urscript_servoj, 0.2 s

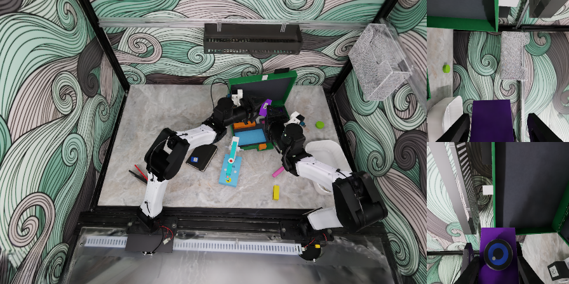R joints 23 82 36 43 6 90, 410 -147 238, 95 30 -4, -4 -1 -100, 40. L joints -37 121 82 39 26 -91, 437 -124 244, 45 -89 1, 0 1 100, 61. Camera -159 45 956, 50 3 -86, 3 -100 -1
servoj([0.4007, 1.4361, 0.6366, 0.7511, 0.1068, 1.5787]) # right
rq_move(145) # right
servoj([-0.6480, 2.1050, 1.4283, 0.6817, 0.4489, -1.5816]) # left
rq_move(86) # left

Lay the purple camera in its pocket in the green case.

servoj([0.4002, 1.4312, 0.6314, 0.7719, 0.1074, 1.5699]) # right
rq_move(180) # right
servoj([-0.6479, 2.1030, 1.4317, 0.6671, 0.4491, -1.5799]) # left
rq_move(83) # left
